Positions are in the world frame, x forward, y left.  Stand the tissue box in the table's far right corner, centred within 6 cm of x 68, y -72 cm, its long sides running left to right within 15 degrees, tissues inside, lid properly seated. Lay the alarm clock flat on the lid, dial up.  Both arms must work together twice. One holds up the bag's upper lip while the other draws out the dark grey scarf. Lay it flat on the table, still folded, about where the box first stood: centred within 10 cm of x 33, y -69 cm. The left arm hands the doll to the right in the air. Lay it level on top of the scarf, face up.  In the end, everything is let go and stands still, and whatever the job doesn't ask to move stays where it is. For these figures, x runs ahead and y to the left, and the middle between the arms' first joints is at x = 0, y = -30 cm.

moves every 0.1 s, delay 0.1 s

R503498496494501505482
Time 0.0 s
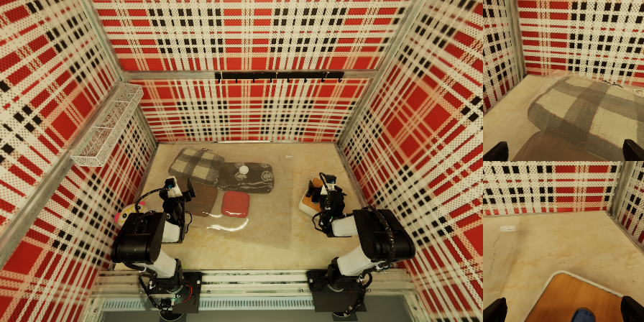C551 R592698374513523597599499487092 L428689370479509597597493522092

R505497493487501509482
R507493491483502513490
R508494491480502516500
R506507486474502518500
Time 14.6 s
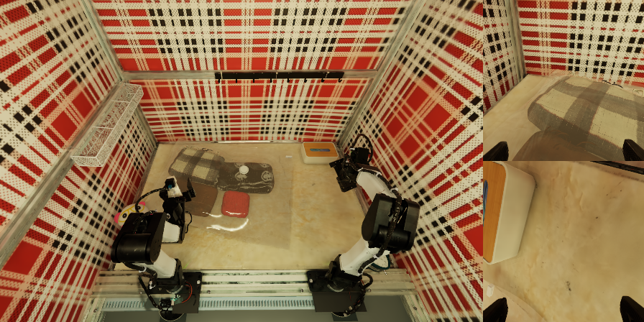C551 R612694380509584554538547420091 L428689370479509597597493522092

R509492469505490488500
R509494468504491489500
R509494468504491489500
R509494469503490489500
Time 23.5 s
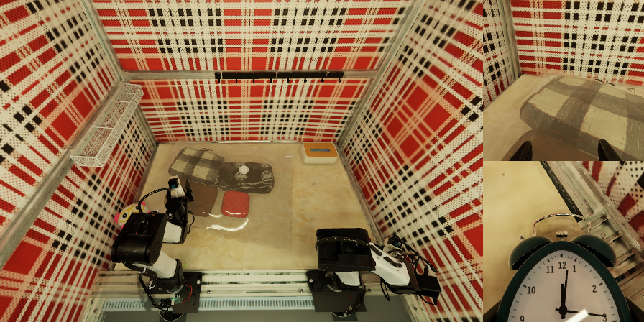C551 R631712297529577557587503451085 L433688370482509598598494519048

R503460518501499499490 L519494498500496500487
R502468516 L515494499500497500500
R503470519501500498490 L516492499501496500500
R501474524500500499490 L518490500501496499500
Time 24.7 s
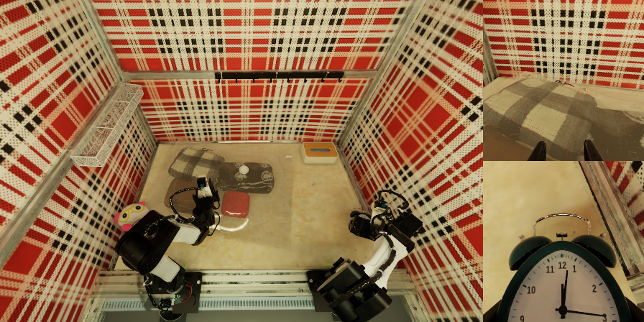C551 R622697324513581557595507468085 L461684368484508598598495517031

R516471549507503491490 L527502502492500503500
R516469552508503490490 L529505502490501505500
R516469554509503490490 L530507501490502505500
R515469555510502491490 L531506502490502505500
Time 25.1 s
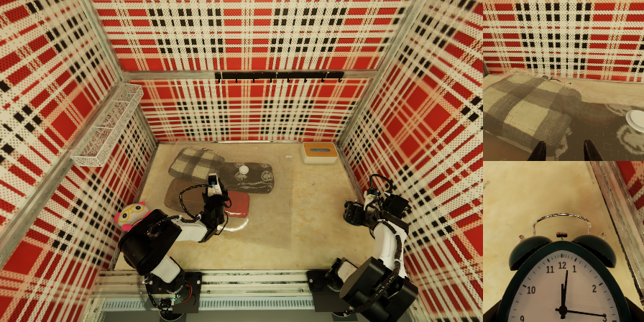C551 R620696336511583555596506472085 L472683369486513598599498514031

R515470556511502491490 L531508502490502506500
R514470557511502491490 L531511502489502506500
R512470559512502491490 L531515502489502507500
R512470560512501492490 L530516502488502507500
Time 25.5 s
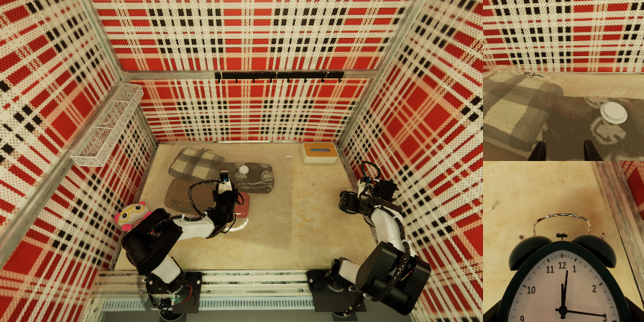C551 R618696351510583555597505475085 L484683369491521597600503508031

R512470560512501492490 L530515502489502507500
R511471561512501492490 L530513501489503507500
R509472561512501493490 L531513501489503507500
R509473561512501493490 L531513501489503507500
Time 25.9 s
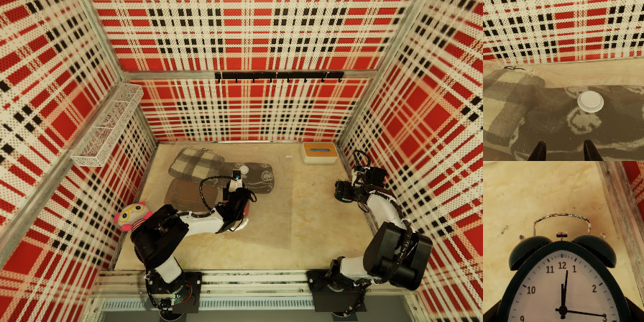C551 R617695364509583556597504478085 L495685370495529595600508503031

R509473561513501493490 L532514501489503507500
R508473562513501493490 L531515500489503507500
R507473562513500494490 L532515500489504507500
R507473563513500494490 L532515500489504507500
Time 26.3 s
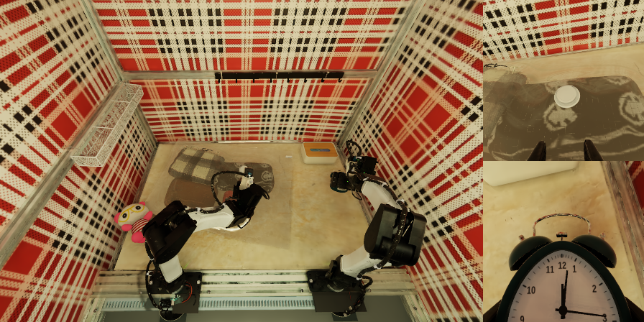C551 R616696378508582556598504480085 L505687371497537593599513498031

R506473562512500494490 L533514499489504507500
R505474562512500494490 L533515499489505507500
R504474561512500495490 L532516498489505507500
R504475559511500495490 L531517499489505507500
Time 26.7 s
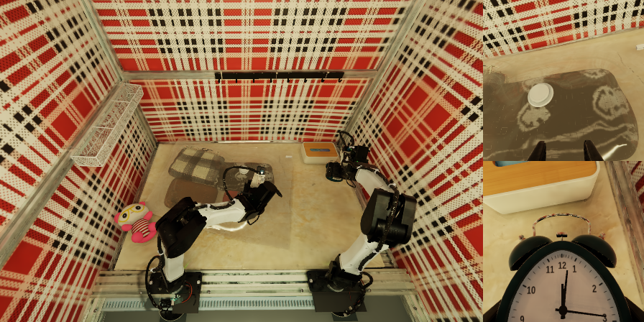C551 R615695393507581559599503483085 L516688372500544590598516491031

R504476558510500496490 L531518499489505507500
R503477557510500496490 L532518498488505507500
R501479556509500496490 L531520498490504507500
R501480555509499496490 L530521498492502506500
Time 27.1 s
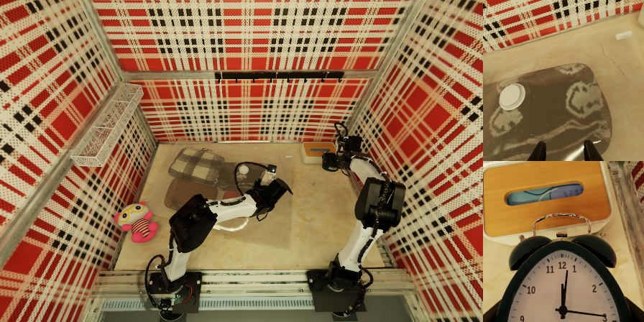C551 R613695408506579561599503486085 L527690373503552585597519485031

R500481555508499496490 L529524498494501505500
R501481554508499496490 L528525498496500504500
R501483553508499497490 L527525499497499503500
R500485549508499497490 L526523500498499503500
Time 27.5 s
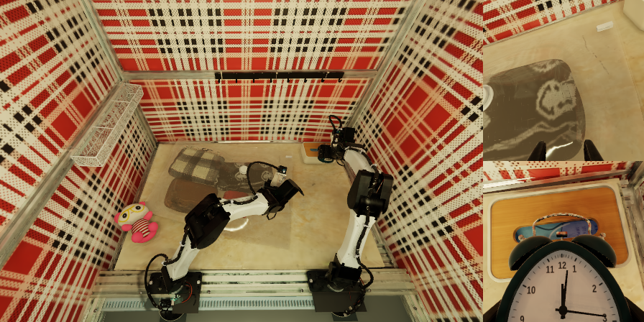C551 R612695422504578562599503489085 L537696372504555583596521482031

R501485536507500497490 L517516501499498503500
R502489527507501497490 L514515501499498503500
R503491521507501497490 L513514501500498503500
R505490522508501497490 L515514502500498502500
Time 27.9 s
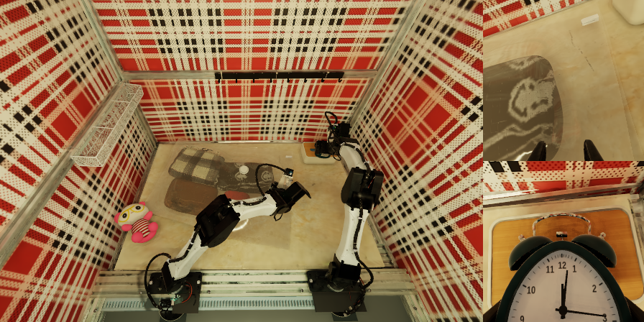C551 R611698429503579561599503490085 L544700373505556583596520481031

R505487521509502497490 L509513500500498503500
R505485520509502497490 L506512500500498503500
R505488519509502497490 L505510501501497503500
R505490519509502497490 L506509502501497503500
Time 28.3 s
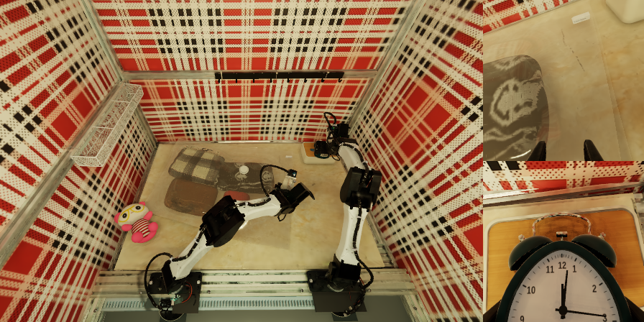C551 R611699430503579561599503490085 L547703373505557582596520481031

R505491519508501497490 L506511501501498503500
R505493519508501497490 L505512499500498504500
R505495519508501497490 L505511500500498504500
R504497518507501497490 L505510500501498503500
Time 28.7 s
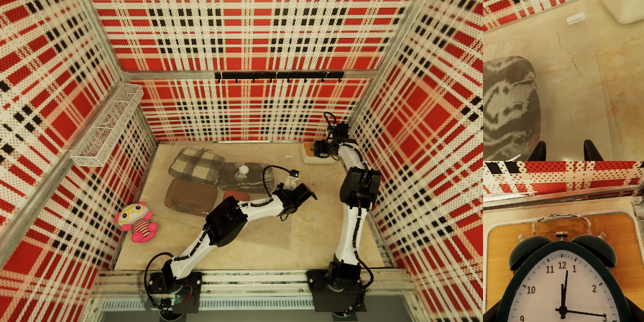C551 R611699431504578563599503490085 L551704374505557582596520481031

R504497517507501497490 L502509500501497503500
R504497515506501497490 L499508499501497503500
R504497515506501497490 L498506500501497503500
R504497514506501497490 L497506500501498503500
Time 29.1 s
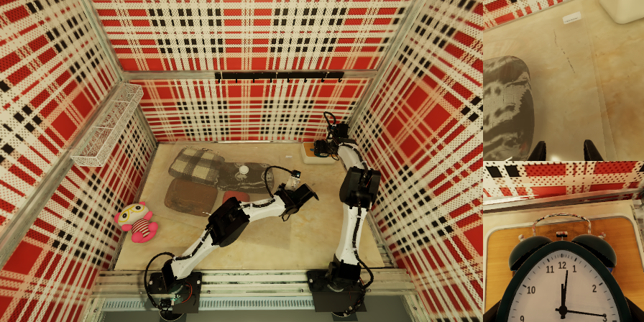C551 R611700431504577563599503490085 L552705374505557582596520481031

R504497514506501497490 L497505500501498503500
R504497514505501497490 L497505500501498503500
R504497512505501498490 L498505500501498503500
R503497508503501498490 L498505499
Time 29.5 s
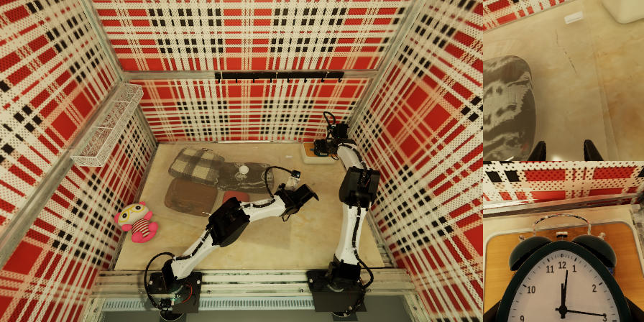C551 R611700434505575566599502490085 L551706374503556583596521482031

R503496504 L499503499
R502496502
R501496501
R500496500
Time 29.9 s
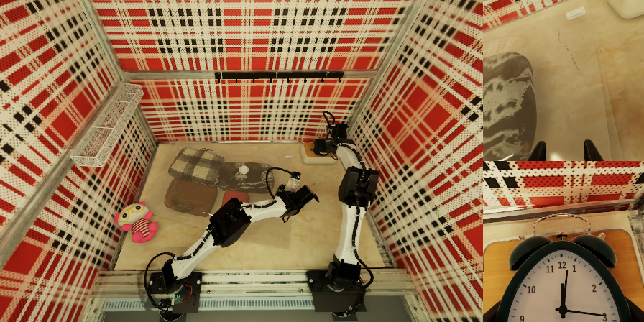C551 R612700435506574566599501490085 L551707374501556583596523483031

R500496500
R500496500
R500496500
R500496500
R500497500
R500496500
R500497500
R500497500
R500497501
R500497500
R500497500
R500497501
R500497501
R500497500501500500514 L500507502
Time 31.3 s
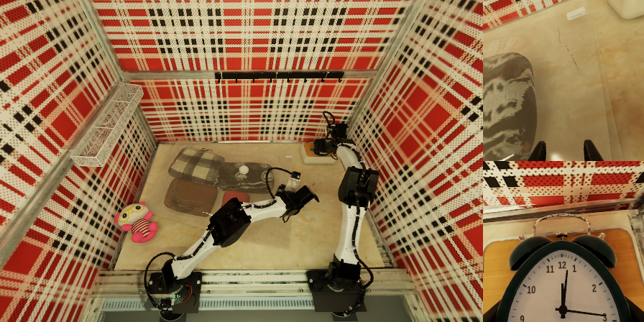C551 R612700435506575566599501490085 L551707374501556583596523483031

R500497501501500500507 L500514503
R500491501502500500507 L499520504
R500487499503500500500 L498525504
R500478498504500500500 L497527503
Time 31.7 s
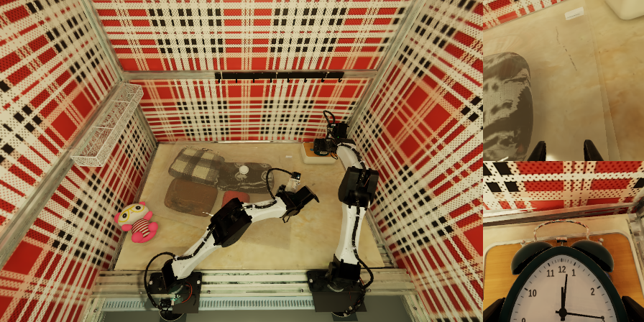C551 R612699436506573568599501490091 L552709374502555583596522483031

R500467497506500499500 L497527501
R500458495507500499500 L497526501
R500453493508500499500 L496525500
R499464479504500502500 L496520500
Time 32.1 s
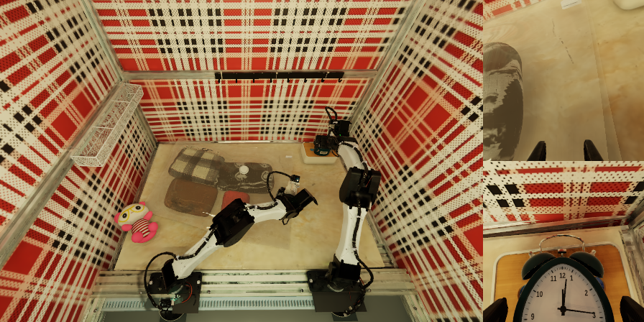C551 R612688437507567574599501490091 L552715374502555583596521483031

R497479466499499504500 L496515500
R495493456495498507500 L496511501
R495498453494497509500 L495510501
R497501452494496510500 L495510500
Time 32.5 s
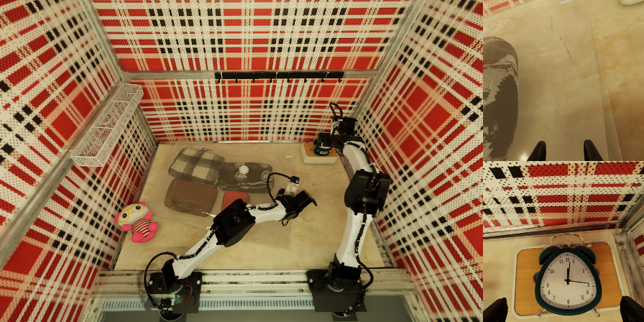C551 R610681429505567574600503491091 L553716374502555583596521483031

R497502451494495512500 L495510500
R496504465495496509500 L495509500
R493507467495494512500 L497505501
R490512468494492513500 L497505501
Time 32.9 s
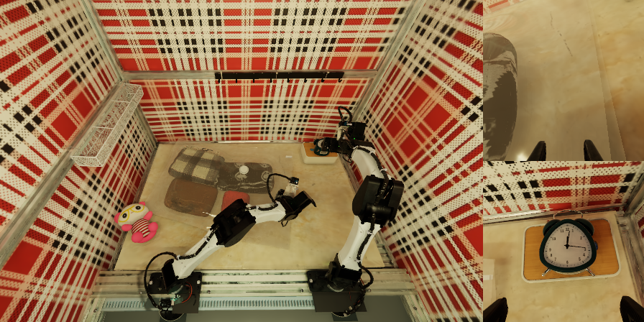C551 R611678418497568573599510494091 L552717374502555583596522483031

R490516464493491515500 L497504501
R493512471494493512500 L497504501
R492510474495493510500 L497504501
R489510475495492509500 L497504501
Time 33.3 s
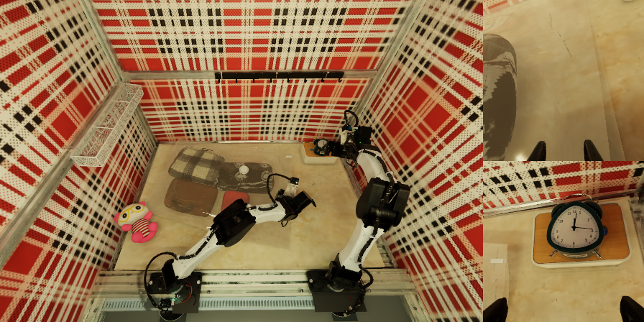C551 R610680411486569571598522498091 L552717374503555584596522483031

R489512474495492509500 L497504500
R492511475495493509500 L497504500
R493510476495493508500 L497504500
R492510476495494508500 L497504500
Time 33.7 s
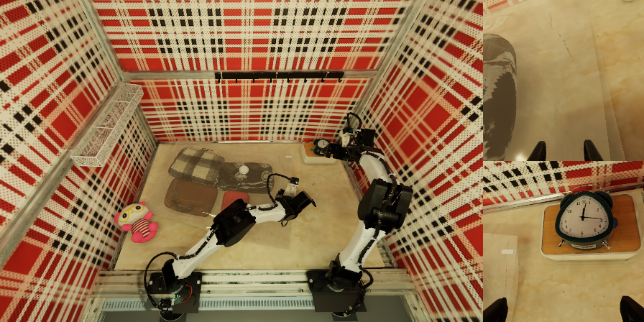C551 R609681408479568570596527502091 L552717374503555584596522483031

R491510476495494508500 L497504500
R491510477495494507500 L497503500
R493509480495495506500 L497504500
R494509483495496505500 L498503500
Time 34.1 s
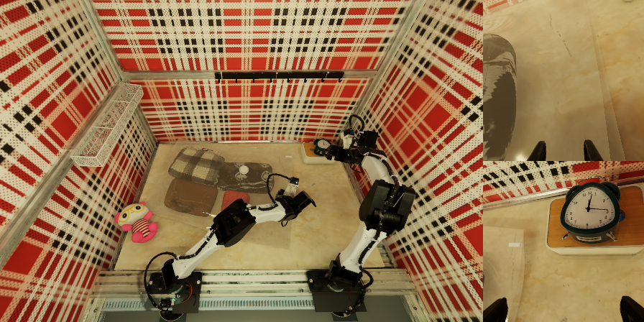C551 R609681406474568569595532505091 L552717374503555584596522483031

R494509484495497504500 L498503500
R494508485496497503500 L497503500
R495508485496497503500 L498503500
R495508485496497503500 L498503500
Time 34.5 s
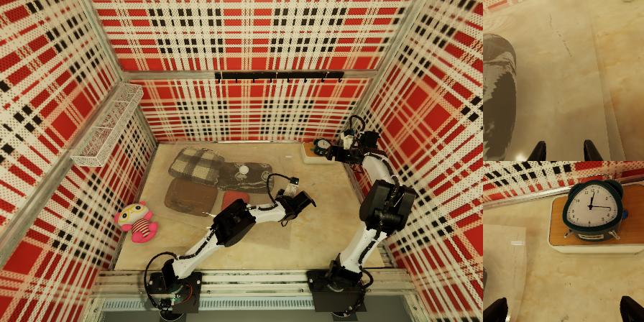C551 R608681405472568568594533506091 L552717374503555583596522483031

R496507488496498503500 L498503500
R497504492497499502500 L498503500
R498502496 L498503500
R499501498 L498503500
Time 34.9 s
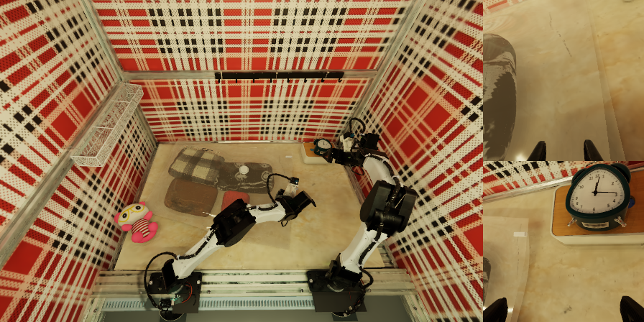C551 R607683402469569565593536507091 L552717374503555583596522483031

L498503500
L498503500
L498503500
L498503500499499501470
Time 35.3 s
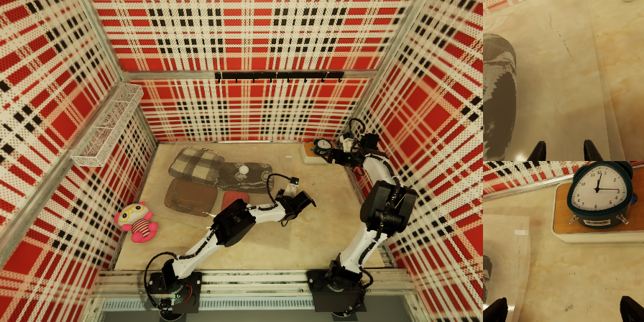C551 R607683401468570564593536507091 L552717374503555583596522483031

L498503500499499501470
L499503499498500501489
L501503497
L501503497
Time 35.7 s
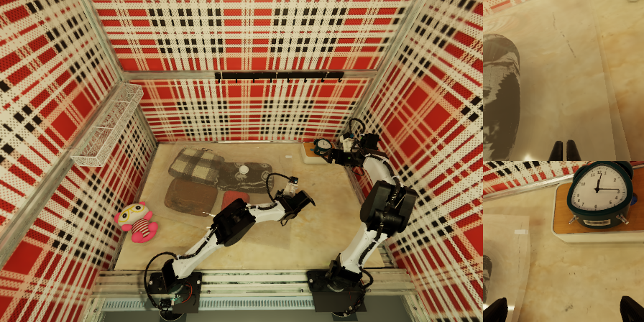C551 R607683401468570564593536507091 L551717375502555584596522484004

L502503497
L502503498
L502503498
L502502498
L502502498
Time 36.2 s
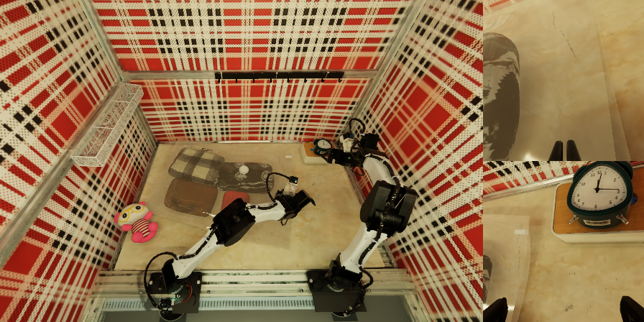C551 R607683401468570564593536507091 L551717375501556583596522484004

L501502498
L501502498
L501502498
L501502498
L501502498
L501502498
L501502498
L501502498
L501502498
L500502499
L500502499
R500500500501500500460 L500489499500500497497
R500500500501500500460 L501475499499500493497
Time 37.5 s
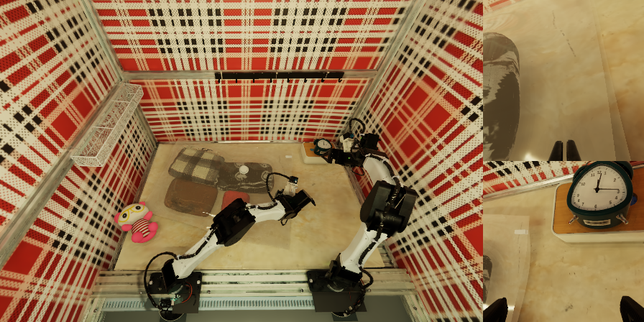C551 R607683401468570565593536507073 L551717375501556583596522484004

R489504495496499502461 L501461500498500489497
R477507491491497505482 L502448500498500486497
R466511486486495508491 L502435500498500482497
R459513483483494509500 L502423502499499479497
